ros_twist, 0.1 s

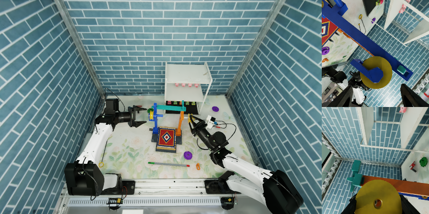R 302 -120 259, 83 54 13, 16 -1 -99, 55. L 315 144 279, 30 -90 -32, 64 -5 76, 70. Camera -122 58 892, 63 -1 -78, -1 -100 0

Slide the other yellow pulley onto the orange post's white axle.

right_twist: {linear: {x: 0.006, y: 0.022, z: -0.002}, angular: {x: 0.00, y: 0.00, z: 0.00}}
right_gripper: {position: 0.014}
left_twist: {linear: {x: 0.000, y: 0.000, z: 0.000}, angular: {x: 0.00, y: 0.00, z: 0.00}}
left_gripper: {position: 0.070}
